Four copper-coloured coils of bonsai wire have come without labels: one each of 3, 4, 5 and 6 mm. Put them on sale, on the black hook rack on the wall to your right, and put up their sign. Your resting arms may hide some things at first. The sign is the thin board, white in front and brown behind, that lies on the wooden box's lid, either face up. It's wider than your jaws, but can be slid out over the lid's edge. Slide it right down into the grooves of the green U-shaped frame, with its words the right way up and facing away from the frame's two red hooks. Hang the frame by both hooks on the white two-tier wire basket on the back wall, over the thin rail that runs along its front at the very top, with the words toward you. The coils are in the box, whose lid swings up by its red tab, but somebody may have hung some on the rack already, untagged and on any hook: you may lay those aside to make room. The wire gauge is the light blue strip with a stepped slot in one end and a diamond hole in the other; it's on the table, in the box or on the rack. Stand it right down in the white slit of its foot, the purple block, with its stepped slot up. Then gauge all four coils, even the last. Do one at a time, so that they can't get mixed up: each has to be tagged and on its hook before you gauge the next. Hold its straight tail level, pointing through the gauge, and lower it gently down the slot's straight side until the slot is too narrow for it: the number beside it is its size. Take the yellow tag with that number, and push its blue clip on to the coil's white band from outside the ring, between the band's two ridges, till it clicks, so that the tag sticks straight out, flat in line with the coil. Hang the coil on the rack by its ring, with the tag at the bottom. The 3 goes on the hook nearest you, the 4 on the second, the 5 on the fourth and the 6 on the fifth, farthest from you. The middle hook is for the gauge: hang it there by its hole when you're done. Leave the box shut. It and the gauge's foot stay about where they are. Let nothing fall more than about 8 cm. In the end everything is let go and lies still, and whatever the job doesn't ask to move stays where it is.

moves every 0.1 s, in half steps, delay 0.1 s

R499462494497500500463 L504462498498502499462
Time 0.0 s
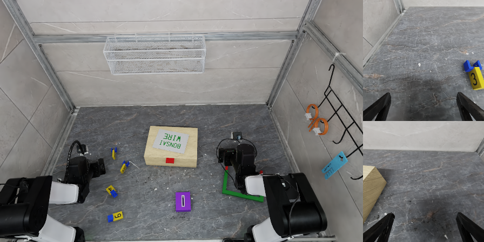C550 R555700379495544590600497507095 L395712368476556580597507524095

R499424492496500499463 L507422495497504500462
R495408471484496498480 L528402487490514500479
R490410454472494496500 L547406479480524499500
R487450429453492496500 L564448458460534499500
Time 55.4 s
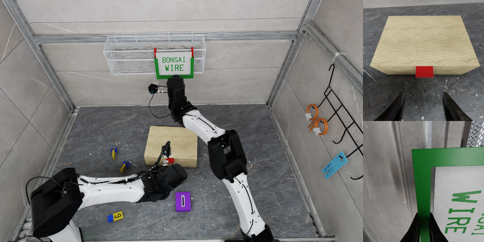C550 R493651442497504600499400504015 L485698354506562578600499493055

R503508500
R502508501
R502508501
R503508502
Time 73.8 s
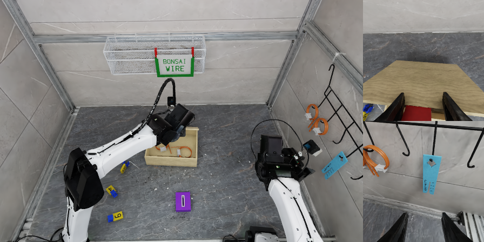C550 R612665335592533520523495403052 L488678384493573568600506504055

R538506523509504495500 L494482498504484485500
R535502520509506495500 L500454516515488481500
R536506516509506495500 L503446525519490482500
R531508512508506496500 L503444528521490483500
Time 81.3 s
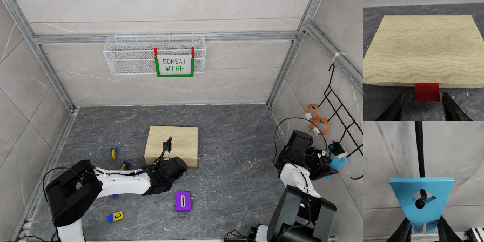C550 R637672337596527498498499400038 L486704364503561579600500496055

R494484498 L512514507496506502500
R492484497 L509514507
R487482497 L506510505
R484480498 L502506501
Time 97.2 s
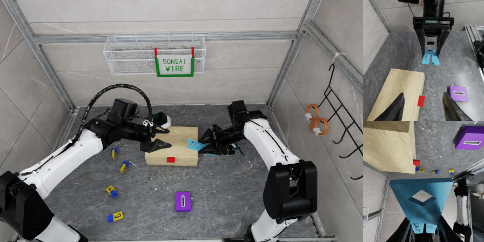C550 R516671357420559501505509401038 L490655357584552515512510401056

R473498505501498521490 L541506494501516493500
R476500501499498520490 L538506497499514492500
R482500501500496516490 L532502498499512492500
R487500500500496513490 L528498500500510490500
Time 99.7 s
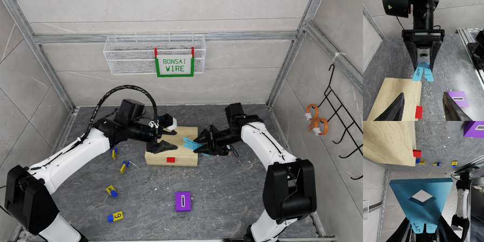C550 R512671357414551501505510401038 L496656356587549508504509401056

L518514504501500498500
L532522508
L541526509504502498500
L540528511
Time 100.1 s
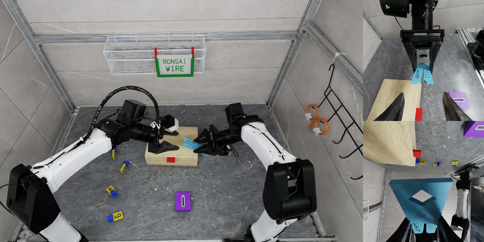C550 R512671357414551501505510401038 L499658356587549507502510401056

L534520512
L528512512
L520506511
L518506509
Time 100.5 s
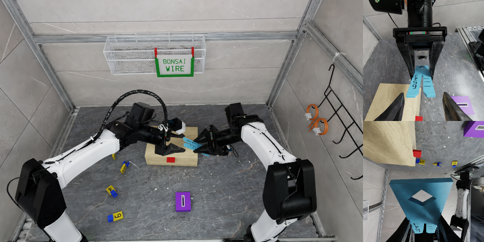C550 R512671357414551501505510401038 L504661356587550506501510401056

L518504509
L519506508
L521508509
L521506509
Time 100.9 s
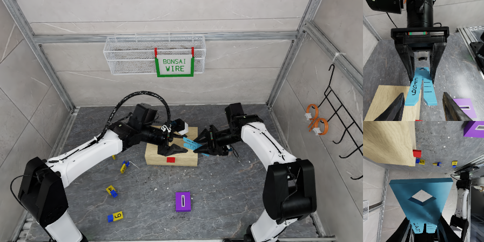C550 R512671357414551501505510401038 L506663357587550506501511401056

L517502508
L511498509
L507494508
L505494509
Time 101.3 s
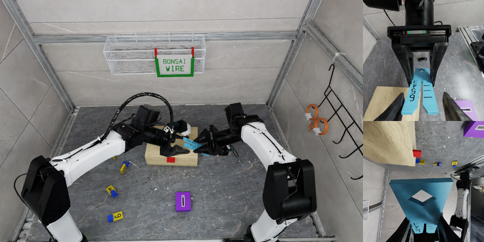C550 R512671357414551501505510401038 L507664357587550506501510401056

L505494509
L505494507
L505496507
L505498504
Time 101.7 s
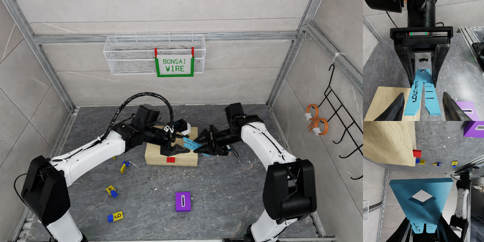C550 R512671357414551501505510401038 L507663358587549508503511401056

hold
hold
hold
hold
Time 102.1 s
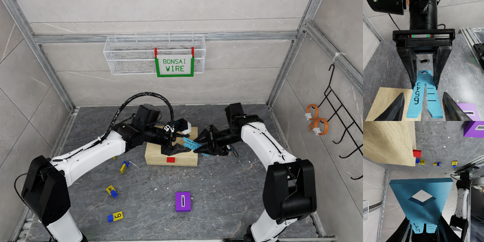C550 R512671357414551501505510401038 L508663358587548508503512401056

hold
L498502499497500500460
L498502499497500500460
L498502499500500500461
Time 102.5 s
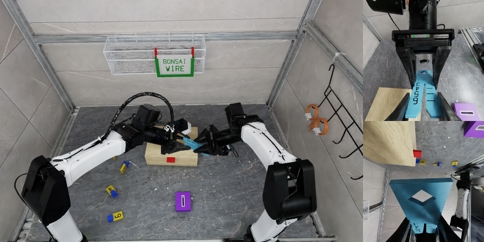C550 R512671358414551501505510401038 L508663358587548508503511401037

L499500502500500500463
L499502502500500500463
L499502502500500500463
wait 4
R500500500500498500520
R500500500500498500520
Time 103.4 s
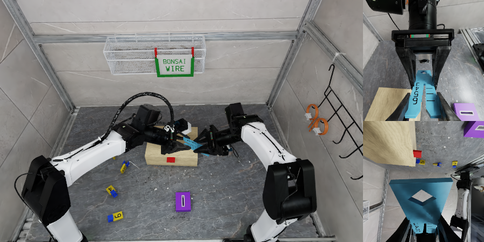C550 R512671358414551501505510401038 L508663358587548508503511401037

R500500500500498500518
hold
R499498504 L500494497
R499498504 L500492497
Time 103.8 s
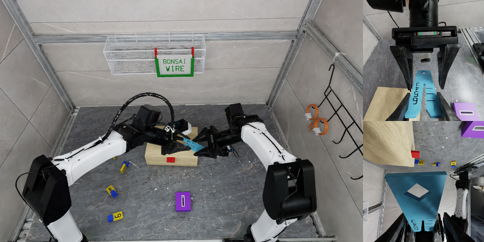C550 R512671357414551500505509401056 L508664358587549508503510401037

R499498504 L498492499
R499498504 L498492499
R519486505 L498492499
R542474505 L500492497
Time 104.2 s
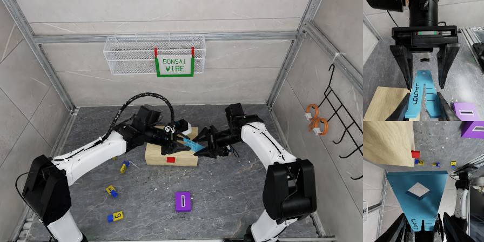C550 R512671357414551500506510401056 L508664358587549507503510401037

R566464504500502497500 L498492499
R582466499498502493500 L498492499
R570476489493500492500 L498492499
R564494484495500478500 L497502478499500514490
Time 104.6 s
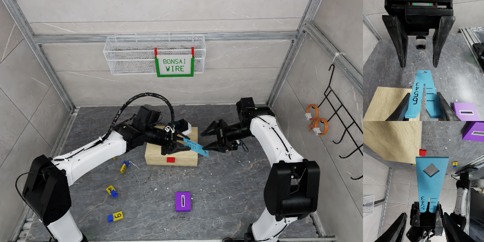C550 R523663360415553505504515401056 L508664358587549507503510401037

R564510484496500463500 L494512457498498529490
R573516489499504450500 L490518439495498542490
R581518495501506444500 L486514430496498547490
R585520496500508442500 L478512434496496550490
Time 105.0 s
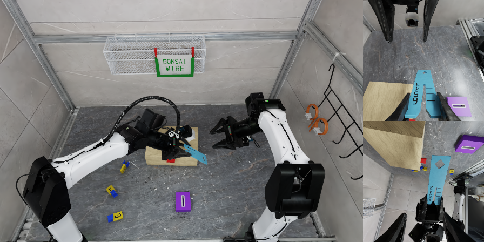C550 R531662359426566507506517402056 L509668350579562505501508400037

R586520494502508440500 L470520435495494555490
R589518494503510441500 L467528433492494558490
R591514495504510440500 L465530431491494559490
R595508496507510439500 L465536434490494561490
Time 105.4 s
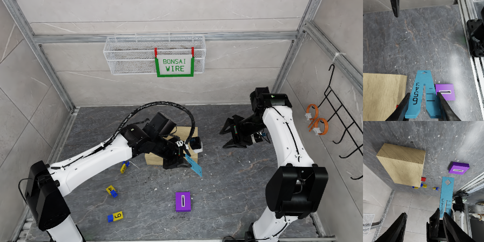C550 R541664360445583510508517402056 L508669340563578505499507400037

R595500496510510439500 L464546436489492563490
R597498497511510437500 L461558436486490566490
R597496497511510437500 L458562434485488567490
R598496499511510437500 L460564451489490555490
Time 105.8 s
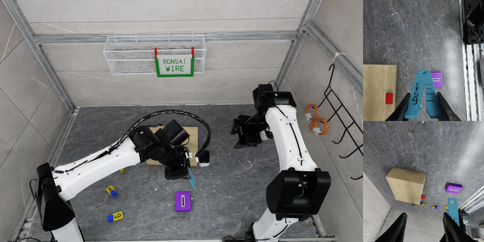C550 R553664360469594515510519402056 L506673329542591503498504400037

R597494500511510437500 L464566469492490542490
R598492501514512437500 L464570487494490531490
R600492505515512436500 L471576495494492523490
R600492505515512436500 L478568498495494519490
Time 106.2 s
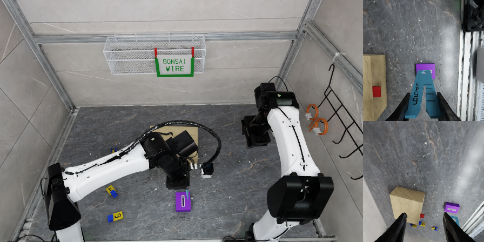C550 R564664360495598521512521403056 L503680325530595501500501400037

R600496505514510434500 L488552503497496513490
R598496509514510434500 L493540505498496509490
R598494509514510434500 L492540504498496509490
R598488509517510434500 L490536500497496510490
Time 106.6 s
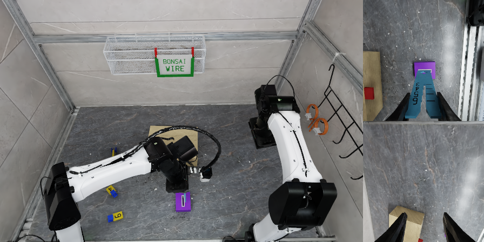C550 R576665360521595525516521404056 L503685325529596501500501400037

R599484510518510432500 L488528498497496510490
R598480511519512434500 L490522500497496510490
R600476513521512432500 L487522500497498510490
R600474513521512432500 L486522499496498512490
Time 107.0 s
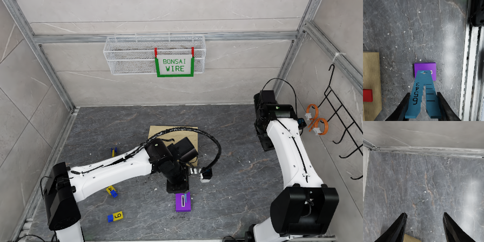C550 R586665361545584529521521405056 L504686325530596502500502400037

R601472511521514432500 L484522498496498512490
R600466513522514431500 L485522496496498512490
R604462511525514430500 L487518494497498510490
R602460509525516430500 L488512496497498508490
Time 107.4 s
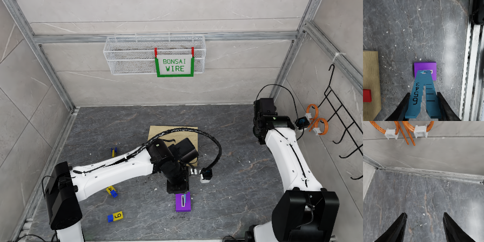C550 R597667362566568532527519406056 L503688326527596501501501400037

R599454510525516430500 L492506497
R575450508524514447500 L496502499
R569450506524514450500
R564448502524514453500
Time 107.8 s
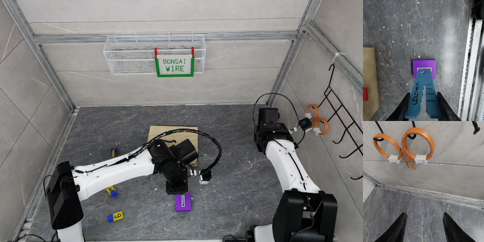C550 R607666364580549535531517406056 L502689325524597500502500400037

R564454497523516455500
R549456496520514465500
R542454495520514468500
R539458493521514471500
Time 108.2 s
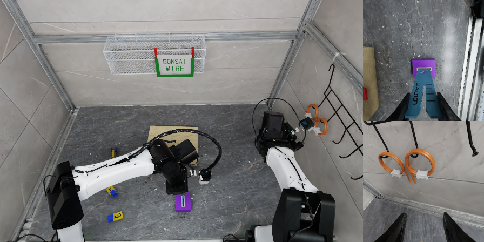C550 R613664366586535537533516407056 L502689325524597500502500400037

R540468488518514474500
R538470487517514475500
R534472489517514475500
R534478489516514477500
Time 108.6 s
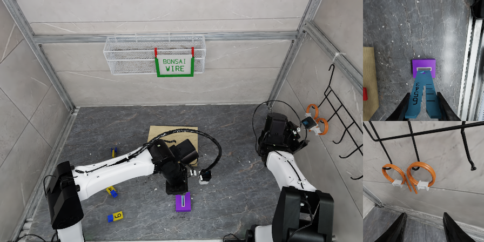C550 R617662366589525537534516407056 L502689325524597500502500400037

R530482488513514480500
R526484487512514484500
R520484485513512490500
R515488484511512493500
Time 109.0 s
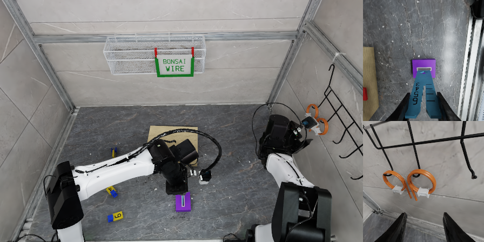C550 R619661367591518537535516408056 L502689325524597500502500400037

R515494481509512495500
R514496483508512496500
R512498482508512496500
R511496486508510496500
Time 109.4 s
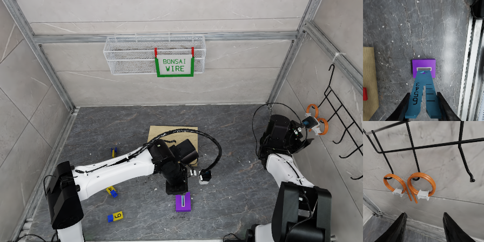C550 R620660366592516536533517407056 L502689325524597500502500400037

R507498491507508498500
R504498495506504499500
hold
hold
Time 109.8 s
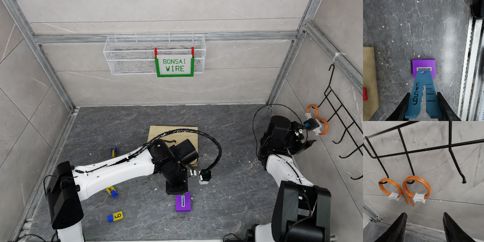C550 R621659365593514533530519407056 L502689325524597500502500400037

hold
hold
hold
R516504502499506502465 L503502500
R533506503499514502465 L506506499499498502490
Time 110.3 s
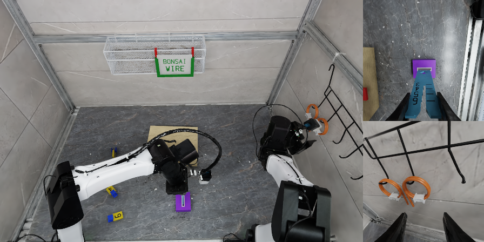C550 R621660364594514533530519406040 L502689325524597500502500400037

R548506507499520502482 L506508499
R550496511502522501500 L504508501
R534486509504516501500 L500506500
R528484507504512501500 L500504500
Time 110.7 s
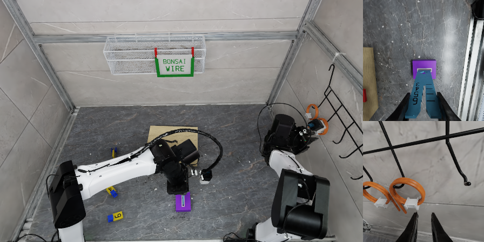C550 R628663365596515523520518404022 L502690325524597500502499400037

R526488505503508500500 L500506500
R521490506500506500500 L500506500
R519492508 L498510499
R518488512 L498512499
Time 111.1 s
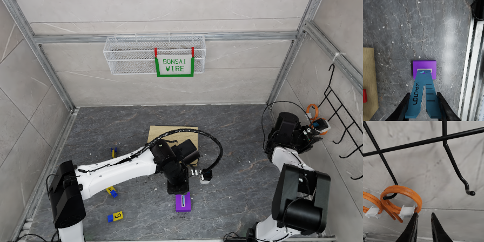C550 R632664364597516519516518403022 L503689326524597500502500400037

R520486513 L497514498
R520486516 L494518498
R515486517 L492518497
R515484520504496498500 L492520497
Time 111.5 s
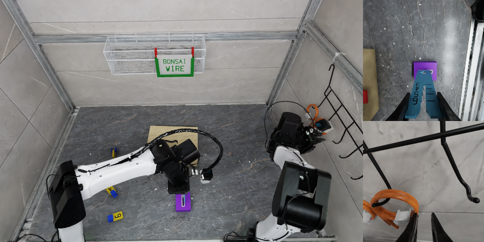C550 R635664364597516516514518403022 L503690326525597501502500400037

R517484521504496498500 L494518495
R517482521504494498500 L492518497
R509480520504494498500 L492518497
R505478519502494497500 L492516497
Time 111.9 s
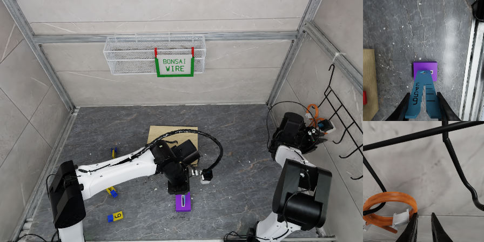C550 R637665364597516516513519403022 L503690326525597501502500400037

R502480520501494498500 L494514495
R501480518 L492516494
R501480518 L492512497
R502486514 L494510498
